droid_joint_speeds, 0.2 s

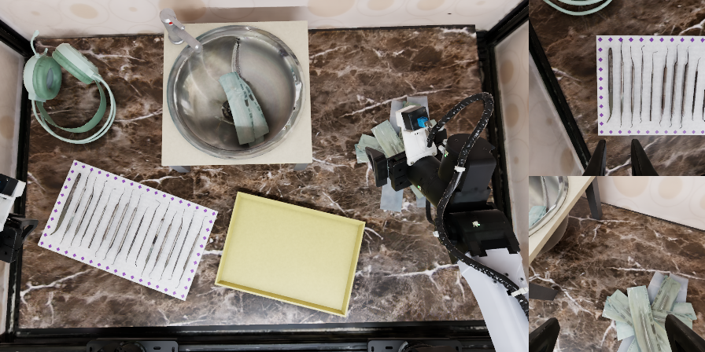R joints 5 91 66 -19 -13 -12, 439 -233 181, 68 28 -68, 38 -92 0, 94. L joints 39 96 79 -64 16 58, 293 482 151, 30 -12 -95, -34 -94 1, 20. Camera 282 2 885, 13 1 -99, -1 -100 -2

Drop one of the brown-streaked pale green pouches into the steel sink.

[-0.37, -0.03, -0.41, 0.26, -0.36, -0.32, 0.00, 0.00, 0.00, 0.00, 0.00, 0.00, 0.00, 0.78]
